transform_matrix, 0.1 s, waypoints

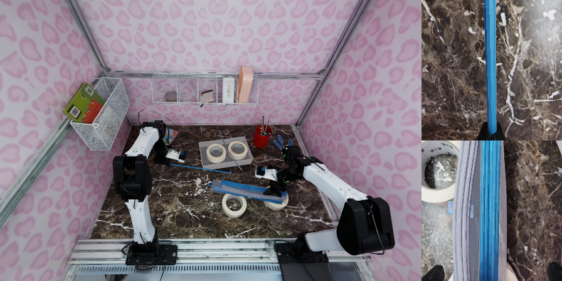R 262 -192 113, 11 48 -87, 98 -18 2, 89. L 375 276 112, -8 -14 -99, -98 17 5, 3. Camera -104 70 871, 64 -1 -77, -1 -100 0
right matrix: 0.145 0.983 0.110 0.262 0.857 -0.180 0.483 -0.192 0.494 0.024 -0.869 0.113; gripper: 0.089
left matrix: -0.160 -0.984 -0.079 0.375 -0.975 0.170 -0.142 0.276 0.153 0.055 -0.987 0.112; gripper: 0.003

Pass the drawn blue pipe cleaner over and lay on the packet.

right matrix: 0.152 0.985 0.084 0.288 0.855 -0.174 0.489 -0.197 0.497 -0.003 -0.868 0.121
left matrix: -0.169 -0.982 -0.087 0.365 -0.972 0.181 -0.149 0.226 0.162 0.060 -0.985 0.122; gripper: 0.000
